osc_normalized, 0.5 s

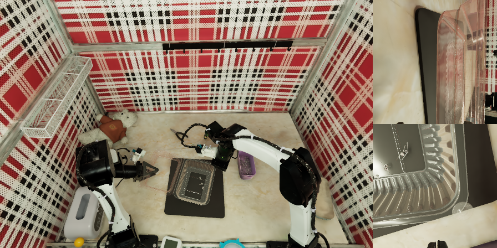R 304 -35 104, 3 10 -99, 93 -37 -1, 3. L 295 261 49, 21 -90 -39, -9 -41 91, 47. Camera -148 64 899, 66 5 -75, 5 -100 -3

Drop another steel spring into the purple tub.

[0.136, -0.343, -0.017, 0.038, -0.016, -0.143, 0.98, 0.000, 0.000, 0.000, 0.000, 0.000, 0.000, -0.01]
